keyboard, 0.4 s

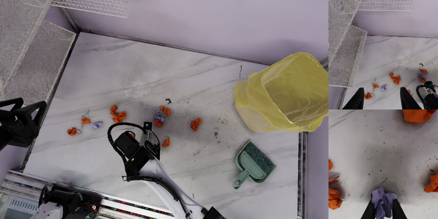R -67 751 29, 3 98 19, 100 -2 -5, 22. L -303 381 114, 13 59 79, 99 1 -16, 47. Camera 770, 0 97 26, 100 0 0

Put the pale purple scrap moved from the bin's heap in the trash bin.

R> r47 s5 x4
